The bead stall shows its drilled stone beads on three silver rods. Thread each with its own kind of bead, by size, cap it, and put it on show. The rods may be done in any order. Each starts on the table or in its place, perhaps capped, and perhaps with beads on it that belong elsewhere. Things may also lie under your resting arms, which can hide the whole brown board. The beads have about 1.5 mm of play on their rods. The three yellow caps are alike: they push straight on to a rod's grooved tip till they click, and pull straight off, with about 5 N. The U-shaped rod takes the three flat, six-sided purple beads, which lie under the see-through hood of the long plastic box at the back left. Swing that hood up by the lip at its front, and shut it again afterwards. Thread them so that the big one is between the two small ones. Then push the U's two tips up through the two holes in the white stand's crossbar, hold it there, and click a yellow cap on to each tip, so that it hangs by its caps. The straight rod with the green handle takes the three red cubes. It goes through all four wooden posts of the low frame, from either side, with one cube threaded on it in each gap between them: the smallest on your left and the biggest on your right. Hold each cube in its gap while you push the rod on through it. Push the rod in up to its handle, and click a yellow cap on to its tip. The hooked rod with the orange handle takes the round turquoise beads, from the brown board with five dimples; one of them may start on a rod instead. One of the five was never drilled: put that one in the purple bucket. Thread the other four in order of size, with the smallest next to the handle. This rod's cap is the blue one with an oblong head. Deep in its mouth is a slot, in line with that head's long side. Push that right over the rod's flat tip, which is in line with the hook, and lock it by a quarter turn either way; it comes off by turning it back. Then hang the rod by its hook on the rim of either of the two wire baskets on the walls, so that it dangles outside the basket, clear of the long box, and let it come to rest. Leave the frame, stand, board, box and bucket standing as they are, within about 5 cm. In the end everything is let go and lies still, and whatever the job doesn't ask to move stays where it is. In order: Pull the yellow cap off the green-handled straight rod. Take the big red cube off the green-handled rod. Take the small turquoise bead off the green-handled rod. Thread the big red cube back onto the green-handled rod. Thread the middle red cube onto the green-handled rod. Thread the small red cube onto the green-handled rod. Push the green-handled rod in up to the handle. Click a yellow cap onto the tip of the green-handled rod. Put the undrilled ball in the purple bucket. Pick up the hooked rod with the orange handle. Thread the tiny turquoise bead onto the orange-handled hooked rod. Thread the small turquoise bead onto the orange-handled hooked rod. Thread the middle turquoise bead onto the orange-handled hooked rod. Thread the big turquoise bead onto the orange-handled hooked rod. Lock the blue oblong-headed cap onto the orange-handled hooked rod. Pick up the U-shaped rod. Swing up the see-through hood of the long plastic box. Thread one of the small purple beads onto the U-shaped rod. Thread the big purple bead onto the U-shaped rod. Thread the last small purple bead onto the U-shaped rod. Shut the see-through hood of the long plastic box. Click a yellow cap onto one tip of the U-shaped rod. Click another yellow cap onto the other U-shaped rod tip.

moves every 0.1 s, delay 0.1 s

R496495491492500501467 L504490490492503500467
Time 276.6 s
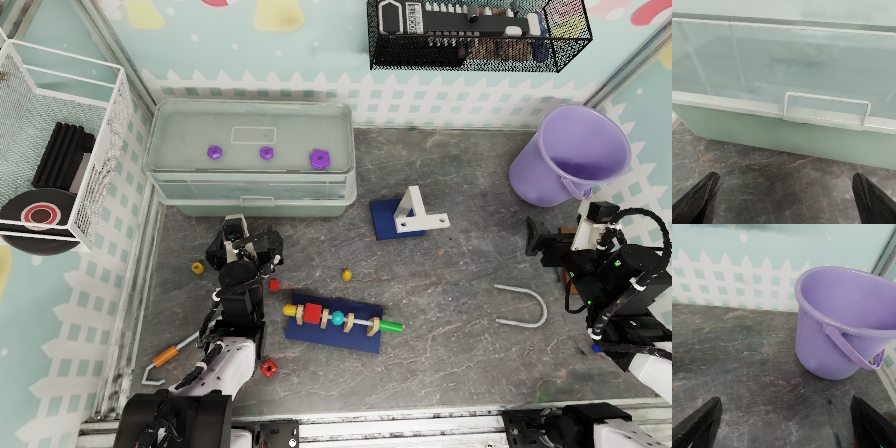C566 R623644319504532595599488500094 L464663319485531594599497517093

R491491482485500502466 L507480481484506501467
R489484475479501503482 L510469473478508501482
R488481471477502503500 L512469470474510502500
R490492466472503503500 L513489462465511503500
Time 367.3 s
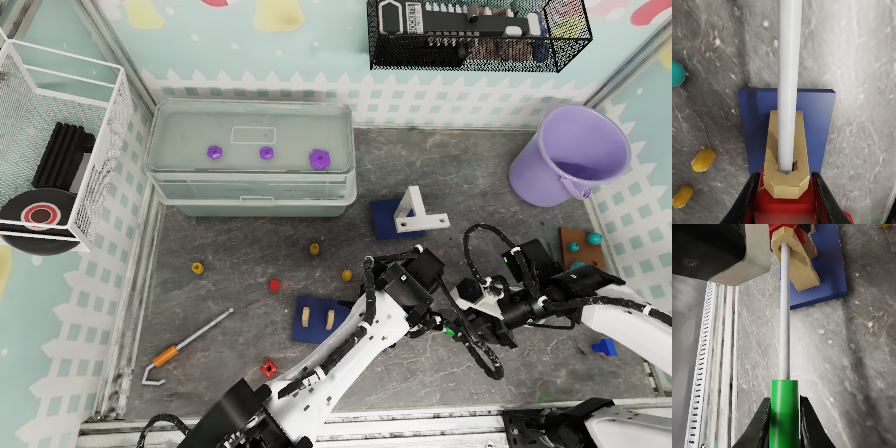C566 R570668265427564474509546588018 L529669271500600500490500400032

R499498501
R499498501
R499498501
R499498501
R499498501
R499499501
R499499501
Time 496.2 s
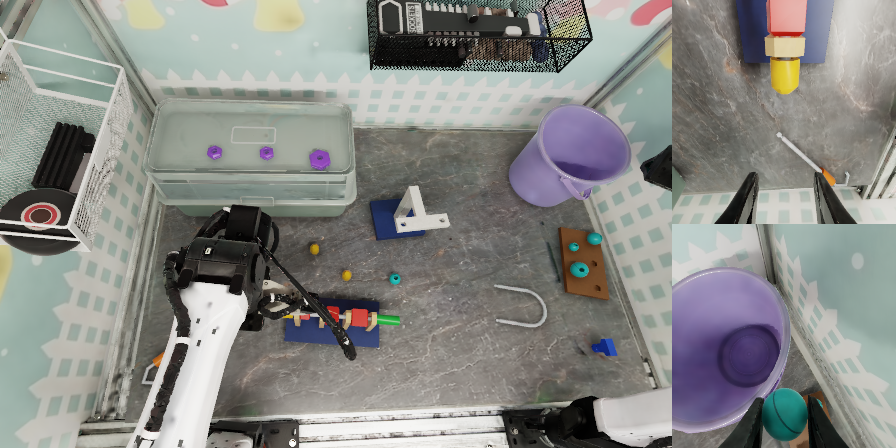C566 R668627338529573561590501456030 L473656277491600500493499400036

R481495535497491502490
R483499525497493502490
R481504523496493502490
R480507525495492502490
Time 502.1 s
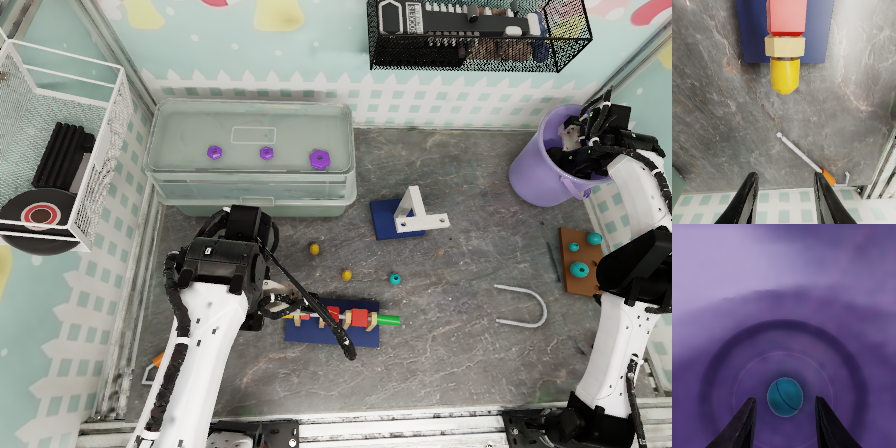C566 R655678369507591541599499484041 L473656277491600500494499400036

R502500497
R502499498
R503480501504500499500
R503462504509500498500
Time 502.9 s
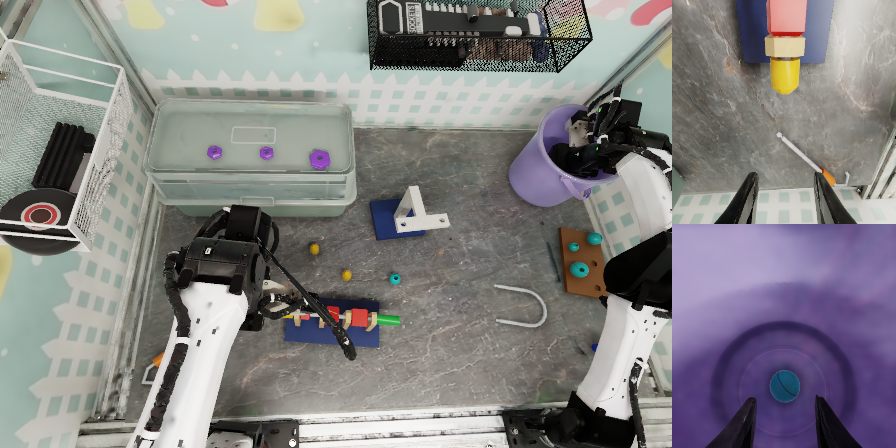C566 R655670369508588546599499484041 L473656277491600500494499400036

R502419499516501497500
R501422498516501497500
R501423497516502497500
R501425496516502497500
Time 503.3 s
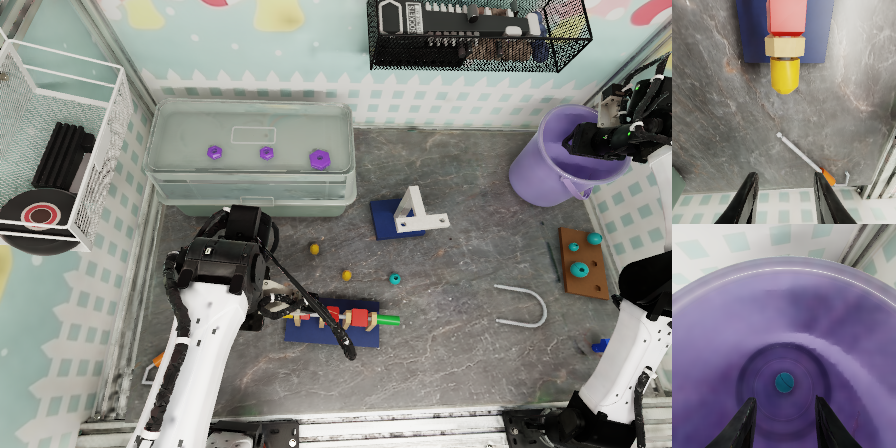C566 R655649370511581558599499484041 L473656277491600500494499400036

R501443498513502498500
R501460500510501499500
R502472501507501499500
R502478502506501499500
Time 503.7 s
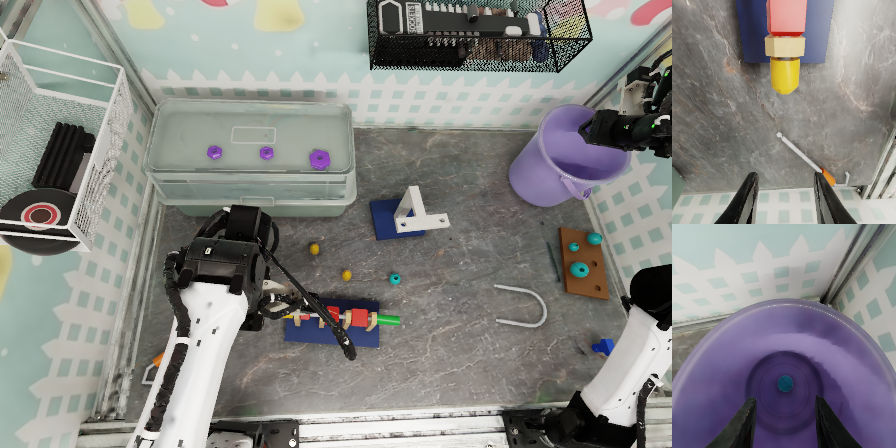C566 R655638369512576564599499483041 L473656277491600500494499400036

R502478501506501499500
R502479501506501499500
R502480501505501499500
R502481501505500499500
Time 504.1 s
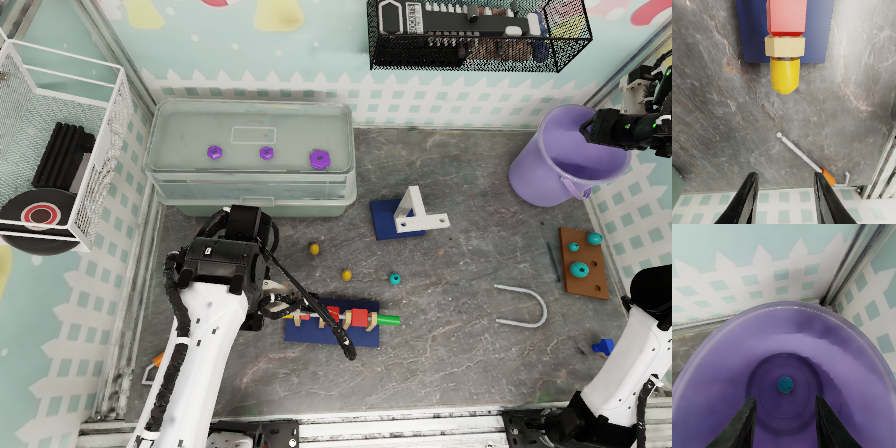C566 R655637370512575565598499483041 L473656277491600500494499400036

R501486501504500499500
R500494500
hold
R499507500
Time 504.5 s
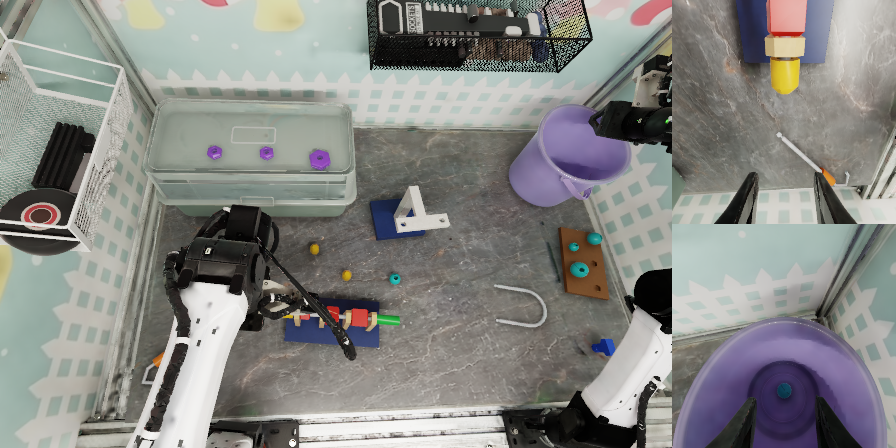C566 R656630370513571569598499482041 L473656277491600500494499400036

R499511500497500501500
R499509500
R499507500
R499506500
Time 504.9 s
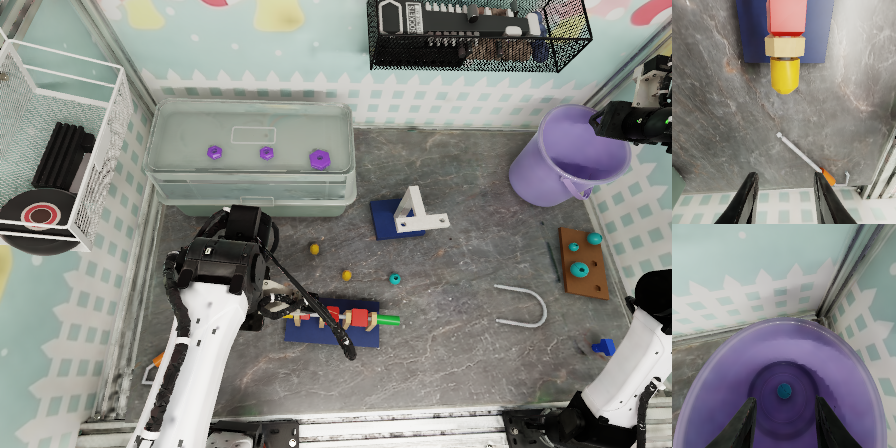C566 R656631370513571569598499482041 L473656277491600500494499400036

R499506500
R500505500
R500506501
R500506502
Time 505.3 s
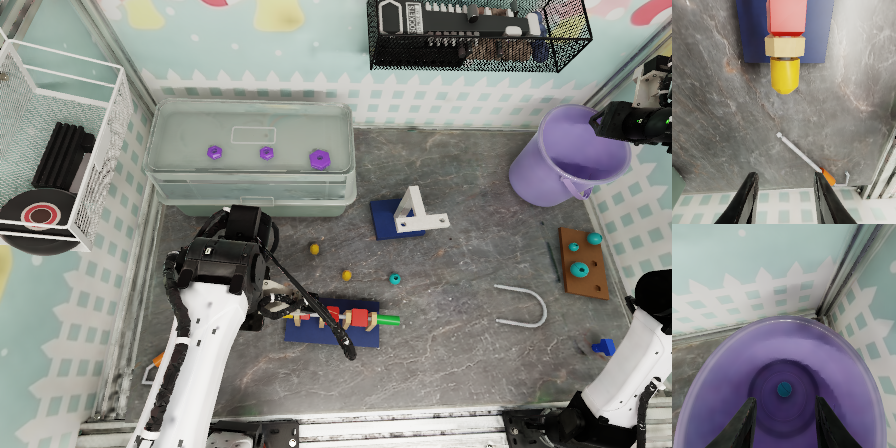C566 R655631369513572568598499482041 L473656277491600500494499400036

R500507502
R500507501
R500506501
R500503500
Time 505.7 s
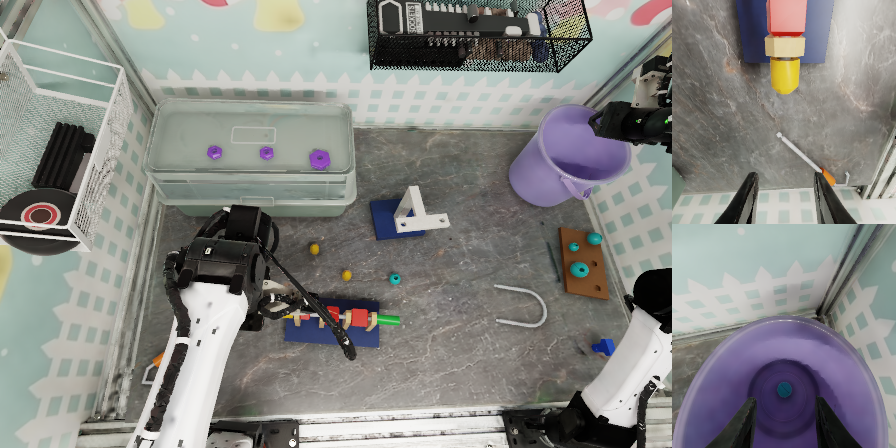C566 R656631370513572568598499482041 L473656277491600500494499400036

hold
hold
hold
R498496495 L491504488500495500492
R497490490 L483508477500489499492
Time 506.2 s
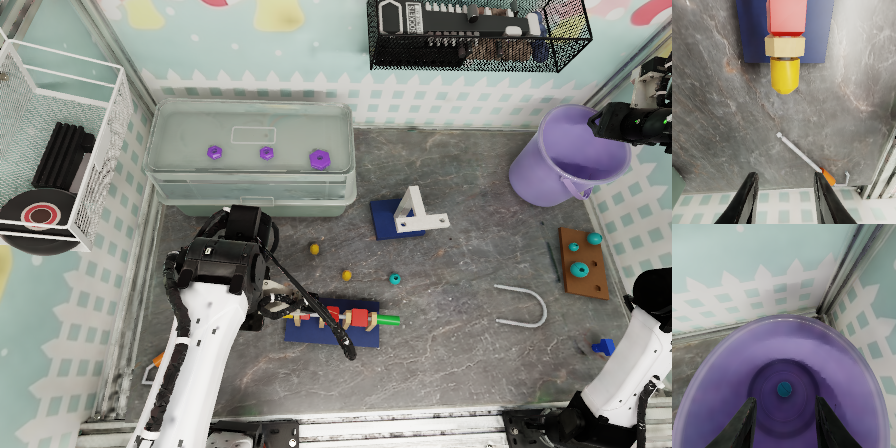C566 R656632370513572568598499482041 L472656276491600500494499400035

R497487487 L479510470499486499495
R497482488 L474509473500484498500
R497475490503500499500 L471510478500483498500
R498473492504500499500 L472510482499485498500
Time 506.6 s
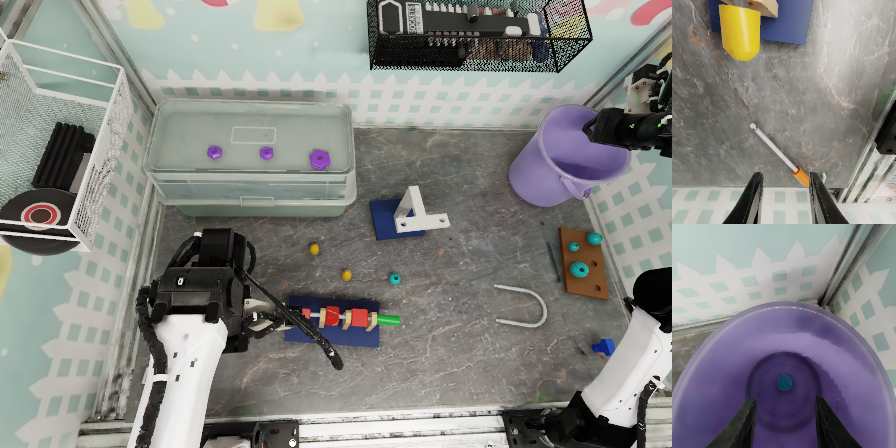C566 R655636368512575565598499482041 L465659267492600497509498400029

R498474493504500499500 L470511486499486498500
R498474494505499499500 L468511489499486498500
R498473494505499499500 L471510491500488498500
R499475495505500499500 L470512495500487498500
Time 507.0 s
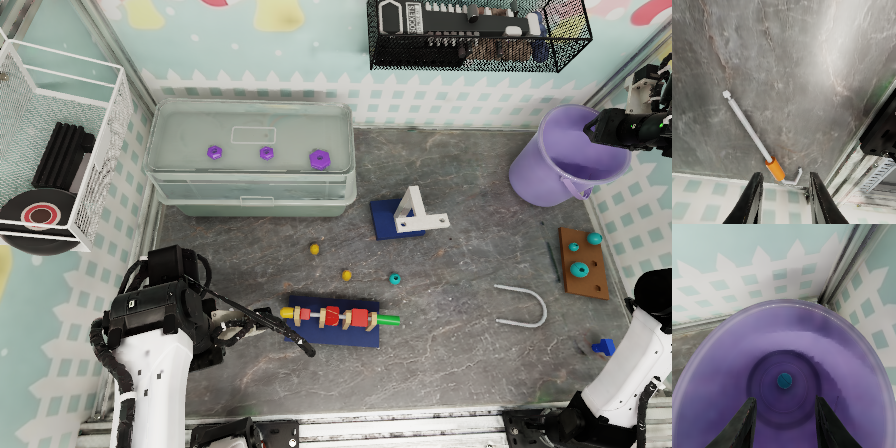C566 R655634368512575565598499482041 L454662261494600494529496405029

R499483496503500499500 L468515499499486498500
R500495499 L474514501499489498500
R501505501 L477516507499489498500
R501508502 L481515512500489498500
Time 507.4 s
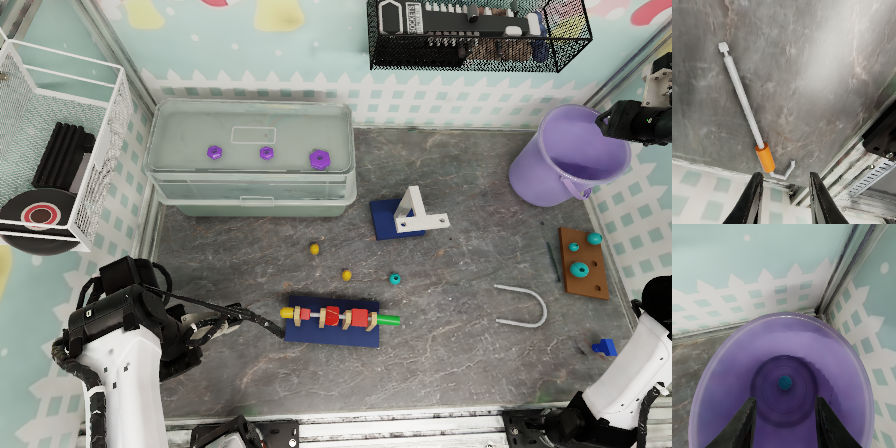C566 R655627366513572568598499482041 L444665259497600492545494411029

R501507502 L480516513499487498500
R501507502 L484515515501489499500
R501507502 L488511516502491500500
R501507502 L492510515503493501500
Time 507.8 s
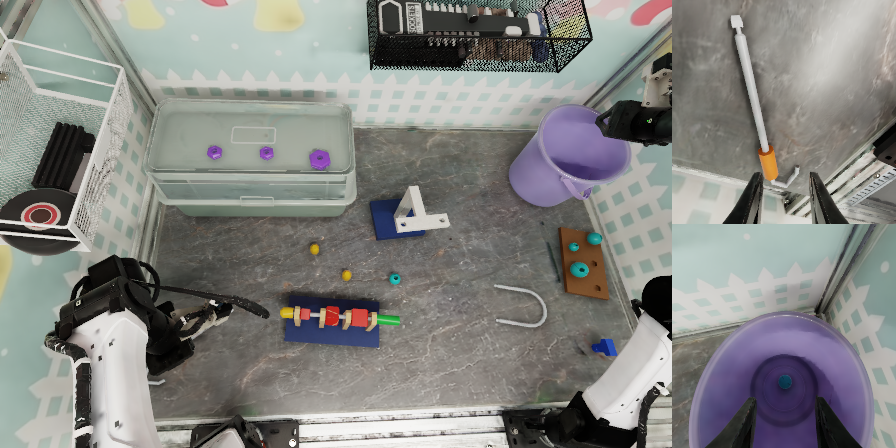C566 R655627366513572568598499482041 L439671261500599489553491416029

R501507502 L494509513502494500500
R501507502 L494509512502494500500
R501506502 L495509510501495499500
R501504501 L495509509501495499500
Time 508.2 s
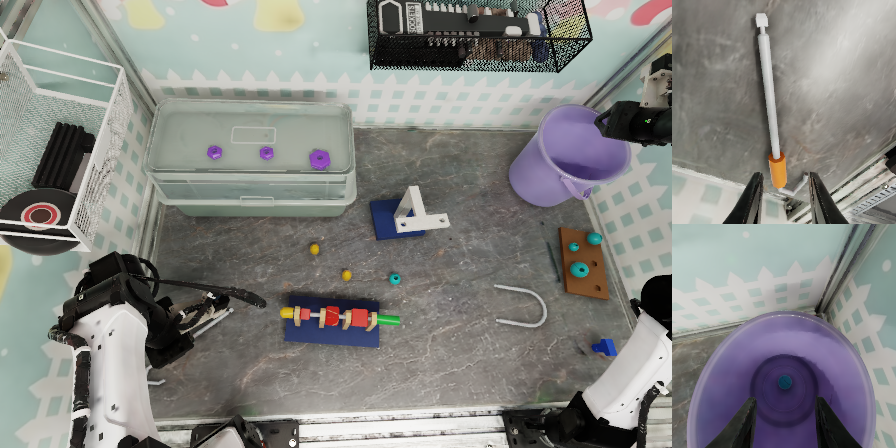C566 R655628366513572568598499482041 L438673264500600490557492418029

L496509509500495499500
L496507507501496500500
L497504506501497500500
L498502505
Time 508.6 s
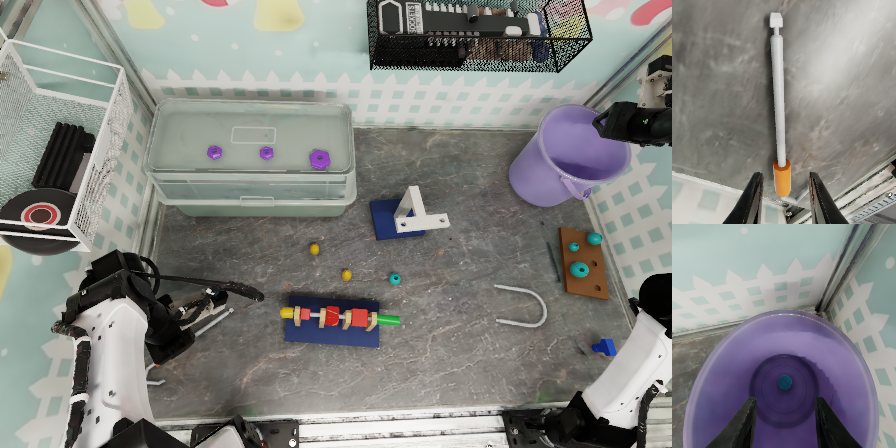C566 R655629367513573567598499482041 L437675265500600490560492420029

L499502503
L499502503
L499502502
L499502502
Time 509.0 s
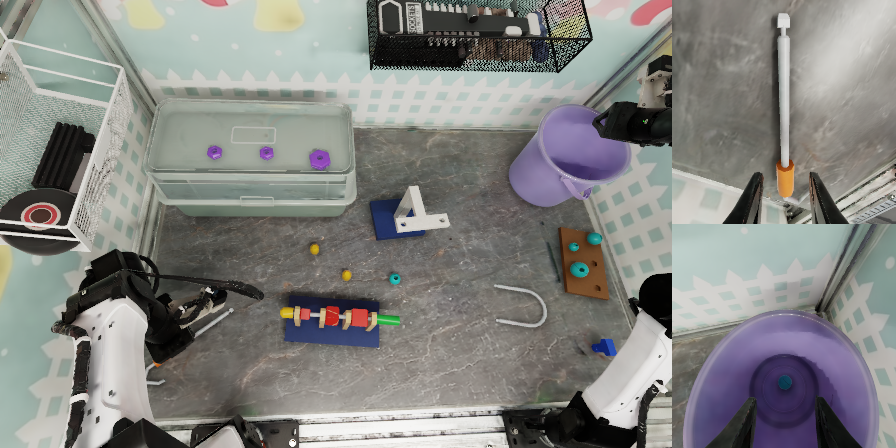C566 R655629367513573567598499482041 L437675266500600491560493421029

hold
hold
hold
R500498500
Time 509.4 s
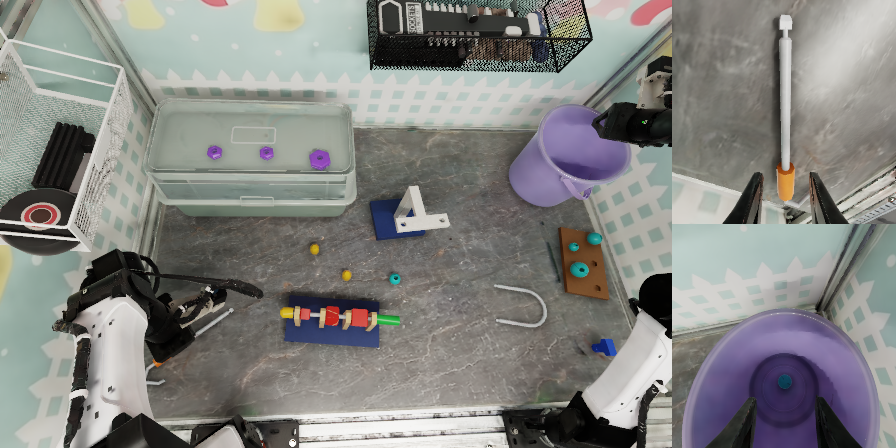C566 R655629367513573567598499482041 L437676266501600491561492421029

R500497500
R500497500
R499497500
R500497500
R500497500
R499497500
R499497500
R500497500
R500497500
R499497500
R500497500
R500497500
R500498500
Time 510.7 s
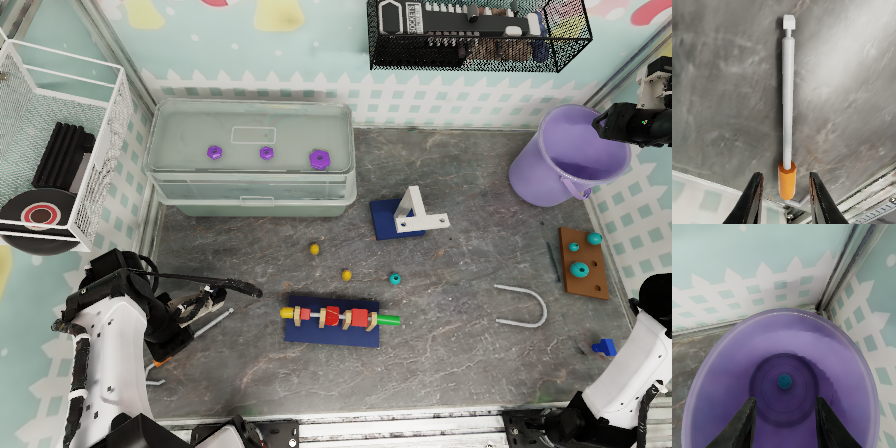C566 R655629367513573567598499482041 L436676266500600491561493421029

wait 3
L501508499
L502514498499500501500
L503519498
L504521495
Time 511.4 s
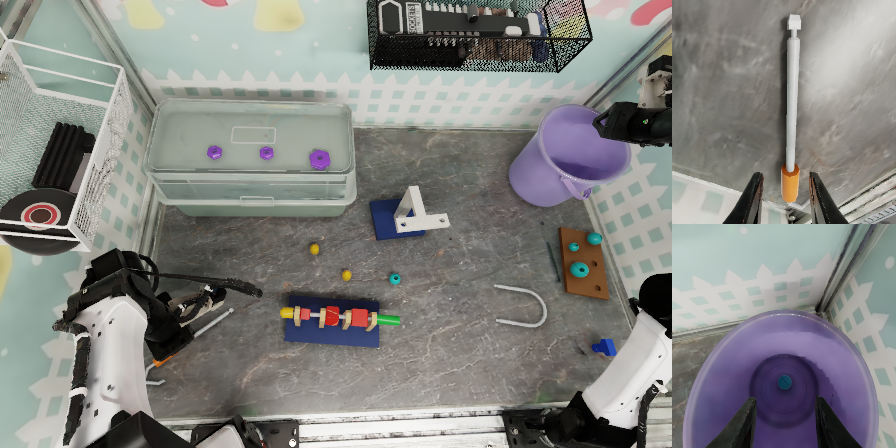C566 R655629367513573567598499482041 L436677267500600492561493421029

L503515496
L502513497499500502500
L502512498
L502514496
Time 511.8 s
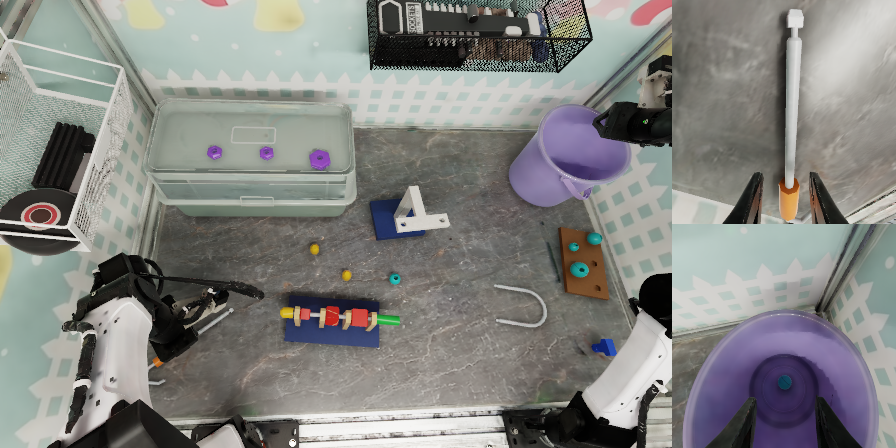C566 R655629367513573567598499482041 L436681266500600492562493422029

L503514495
L503514495497501501500
L502512495497501502500
L502510495
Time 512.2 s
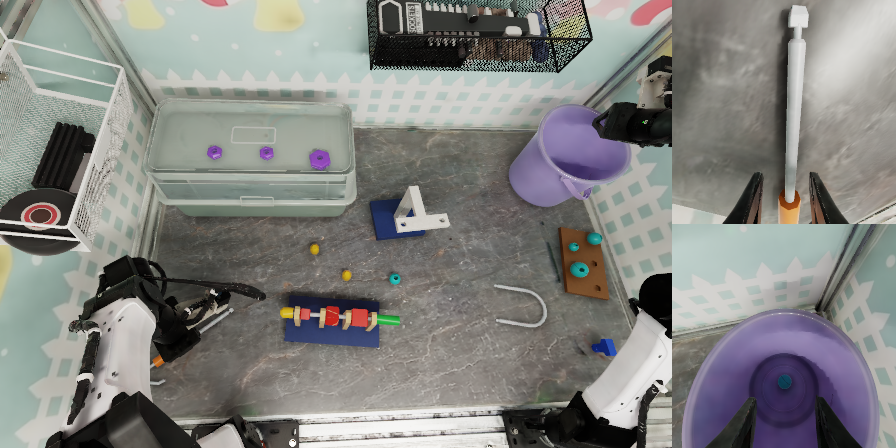C566 R655629367513573567598499482041 L436684266500600491562493422029

L502507495
R500498500 L502505495
R500498500 L503505494
L503505494
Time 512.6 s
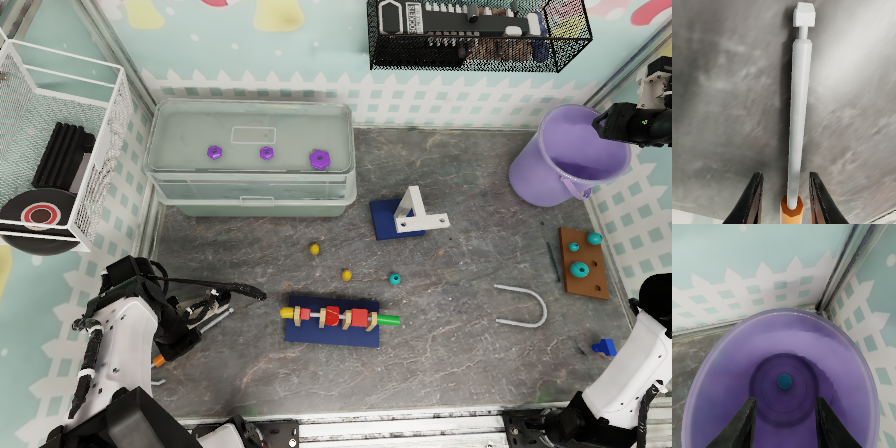C566 R655629367513573567598499482041 L436685267499600491562494422029

L503505494
R500498500 L502503495
R500498500 L501502497
hold
